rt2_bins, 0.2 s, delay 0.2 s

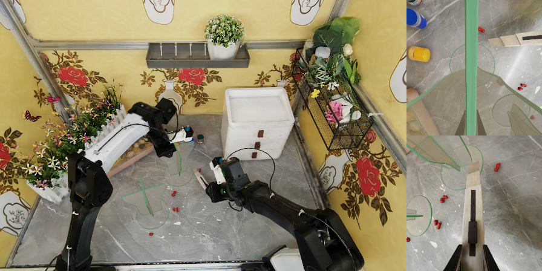R 269 -113 93, 40 49 -77, 36 -86 -36, 25. L 389 42 158, 6 -20 -98, -93 -36 2, 5. Camera -138 -71 894, 64 -2 -76, -2 -100 1

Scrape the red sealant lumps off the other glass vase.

0 133 128 116 111 113 115 255 128 128 128 128 128 128 255
